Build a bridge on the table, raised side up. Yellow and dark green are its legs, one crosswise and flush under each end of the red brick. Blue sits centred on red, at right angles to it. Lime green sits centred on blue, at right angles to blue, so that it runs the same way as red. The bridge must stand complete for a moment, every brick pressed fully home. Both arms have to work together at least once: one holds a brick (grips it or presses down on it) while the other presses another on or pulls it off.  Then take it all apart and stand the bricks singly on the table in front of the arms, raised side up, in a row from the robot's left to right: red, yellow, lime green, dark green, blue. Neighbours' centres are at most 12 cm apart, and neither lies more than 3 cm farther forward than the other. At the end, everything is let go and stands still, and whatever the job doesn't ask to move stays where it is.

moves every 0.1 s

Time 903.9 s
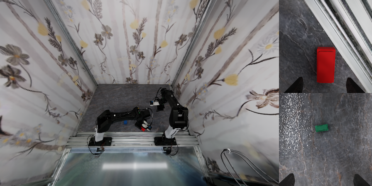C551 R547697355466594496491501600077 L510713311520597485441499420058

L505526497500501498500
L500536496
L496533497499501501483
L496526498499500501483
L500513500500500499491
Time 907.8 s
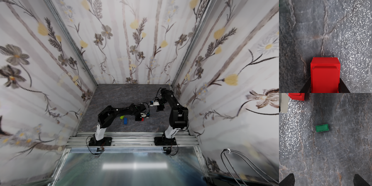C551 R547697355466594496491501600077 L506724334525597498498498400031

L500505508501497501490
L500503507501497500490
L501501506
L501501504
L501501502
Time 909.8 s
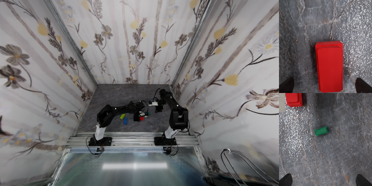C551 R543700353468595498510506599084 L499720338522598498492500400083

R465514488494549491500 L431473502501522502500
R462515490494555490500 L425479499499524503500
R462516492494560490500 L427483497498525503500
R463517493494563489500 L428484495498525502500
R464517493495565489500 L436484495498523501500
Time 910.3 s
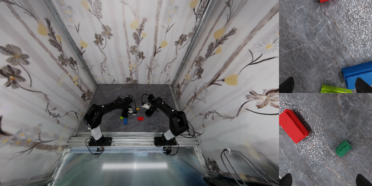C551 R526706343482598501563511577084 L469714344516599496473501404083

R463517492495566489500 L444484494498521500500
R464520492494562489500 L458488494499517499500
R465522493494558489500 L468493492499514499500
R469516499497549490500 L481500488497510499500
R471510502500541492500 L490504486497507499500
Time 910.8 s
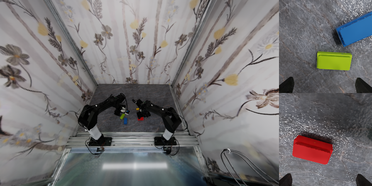C551 R511713335495600497597505525084 L454713347514599495460501409083

R480507504501530494500 L496503486497505499500
R487506504502522495500 L499500487497504499500
R494504505502514495500 L500497491498503498500
R497503507502508496500 L501496491498502498500
R498502508503504497500 L501496491
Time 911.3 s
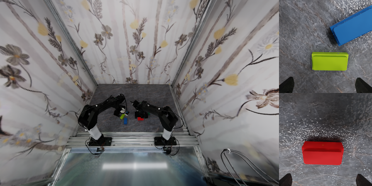C551 R506714334498600496600502503084 L453714345513599493457500410083

R499502508503502497500 L501496491
R499502507503501497500 L501496491
R499502507503501497500 L500496492
R499502506502500497500 L500497494
R499502504 L500498496
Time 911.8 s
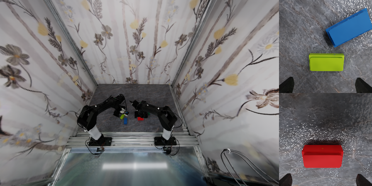C551 R506714336500600498600500501084 L453713344515599492456499410083

R500501503 L500500498
hold
hold
hold
hold
R497507502501500502500 L503508502502500499500
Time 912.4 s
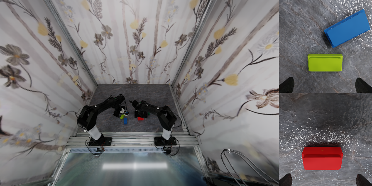C551 R506715336501600499600499501084 L453713343515598491456499410083

R494515504502500503500 L506516504503499499500
R495525503501500503500 L505525503
R498533499 L504531504502499499500
R500530497 L503529503
R500522497499500501500 L503525504500498501500
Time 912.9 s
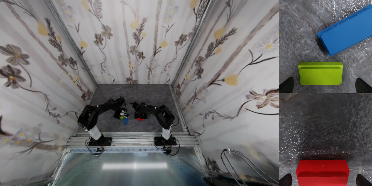C551 R506723336501600499600499501084 L453721341515598491456499410083

R498512499 L503516505
R498508499 L503510506
R500506497 L502508504
R501506496 L501508503
R501506496 L501508502
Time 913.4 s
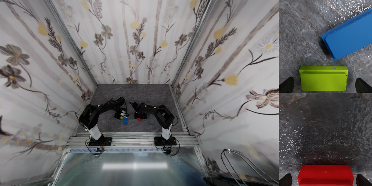C551 R505724337500600500600500501084 L454723342516598492456500410083

R502506495 L500507502
R501504496 L500504501
R500502497
R499501499
hold
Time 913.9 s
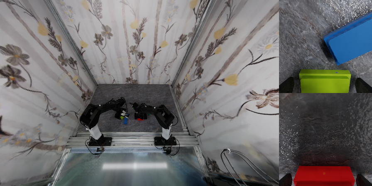C551 R505725336499600499600501501084 L454725343516598492457499410083

L498500500
hold
hold
hold
L499500500500501500460
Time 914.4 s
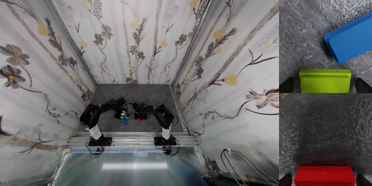C551 R505725336499600499600501501084 L454725343515599492457499410074

L499500500500501500460
L500500499500501500460
L500500499500501500460
L500500499500501500460
L500500500500500500460
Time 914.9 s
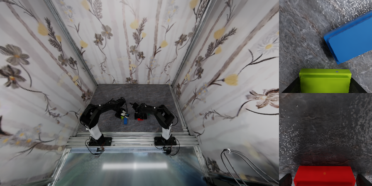C551 R505725336499600499600501501084 L454725343515599492457499410062

L498492497498499501490
L496484494497498501490
L499472498498491501490
L504460504501485499490
R500500500500500500460 L510461507504471498490
R500500500500500500460 L511469503505460498490
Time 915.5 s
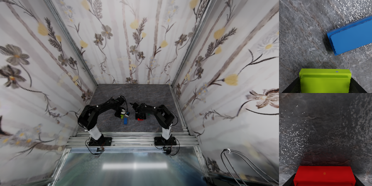C551 R505725336499600499600501501064 L454717342515599493472498404062

R500500500500500500460 L510482495502448499490
R500500500500500500460 L509490490501439499490
R500500500500500500460 L509494491501433499490
R500500500500500500460 L510493494503430499490
R501492499500503499490 L511492497505428498490
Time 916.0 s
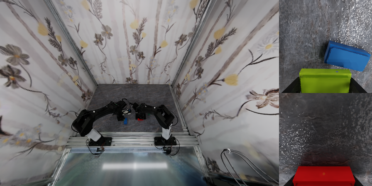C551 R505725336499600499600501501063 L457716334512599502538497408062

R502485498499505499490 L511492499506426498490
R501481503499516499490 L511492498506426498490
R497478510500525499490 L511492498506426498490
R491476522502538500490 L509492499506433498490
R490479528501547499490 L508492499506439498490
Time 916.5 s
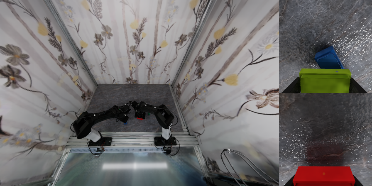C551 R504720339500600498598500478063 L462716329504599511592501462062

R492483532500555498490 L508492503506450498490
R493485531499559498490 L509492505506460498490
R493484530499558498490 L507495507505471498490
R493483530500557498490 L505498507505480499490
R493484529500551499490 L503498508504488499490
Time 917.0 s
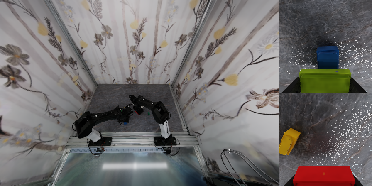C551 R498715352499600498563499422063 L463717328499599514600501499062

R494486526500545499490 L503497508504492499490
R496493520500535499490 L503495508504495499490
R498499515500527499490 L503495508504497499490
R502506507499517498490 L503495508504497499490
R504509503499511498490 L503495508504498499490
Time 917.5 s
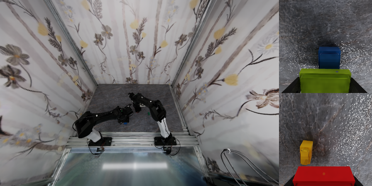C551 R496716358499600498532499405063 L463717328498599514600501503062

R503505503500506498490 L504495508504498499490
R503502503500504499490 L504496507503499499490
R503501503500503499490 L504496505
R503501503 L502498503
R503500503
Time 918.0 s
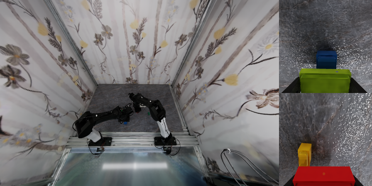C551 R496717358500600498529498404063 L464716330499599517600500505062

R503500503
R503500502
R502499502
hold
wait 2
R502501503501503499490 L502504498
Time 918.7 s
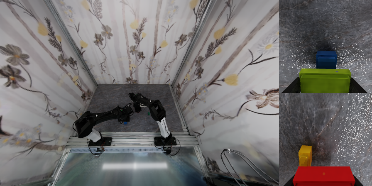C551 R497717359500600498527498404063 L464716330499599517600500505062

R503502505501506500490 L503508497
R503504506501508500490 L502507498
R504505507501508500490 L501506498
R502504504500505500490 L499504498
R500503502 L498504497
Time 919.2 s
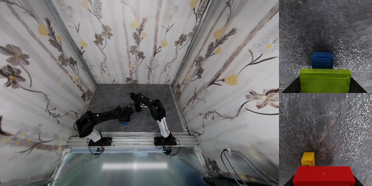C551 R498718361501600498519498402063 L466717330500598518600500504062

L497504497
L496504497
R498499501 L496504497
R498499501 L496503497
R498499501 L497502498
